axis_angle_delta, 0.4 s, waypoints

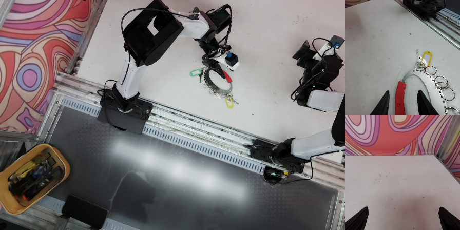R 419 -311 98, 95 -12 -30, -11 -99 3, 96. L 236 -22 60, -37 -75 -55, -87 49 -8, 39. Camera -113 76 882, 15 5 -99, 33 -95 0

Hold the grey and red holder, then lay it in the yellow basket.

right position: 0.0 0.0 0.0
left position: 0.3 -0.9 -4.9; rotation: 0.49 0.86 -0.16 6.1; gripper: 3.8
